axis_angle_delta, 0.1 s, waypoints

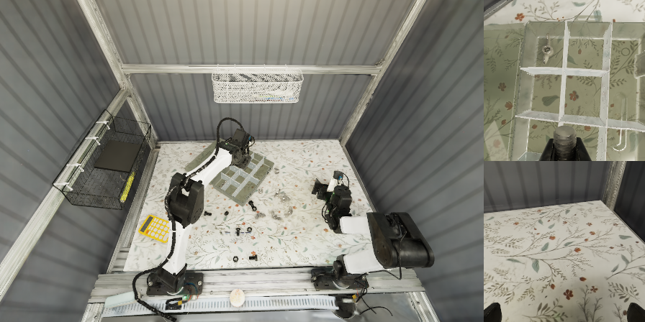R 368 -343 118, 93 -20 -29, -22 -98 -1, 94. L 486 47 143, 50 -20 -84, -53 -84 -12, 15. Camera -118 68 880, 63 -2 -77, -3 -100 0

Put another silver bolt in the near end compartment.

right position: 0.0 0.0 0.0
left position: 6.2 -0.7 2.1; rotation: -0.56 -0.79 -0.23 4.7; gripper: 0.0
